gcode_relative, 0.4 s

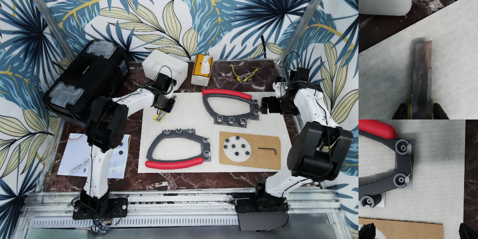R 346 -401 129, 32 -1 -95, -5 -100 -1, 92. L 458 47 23, 39 -22 -90, -51 -86 0, 31. Camera -114 6 887, 49 -1 -87, -4 -100 -1

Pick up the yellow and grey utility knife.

T2 G91 G1 X0.2 Y0.5 Z-1.3 A0.1 B0.1 C-0.4 S22.1
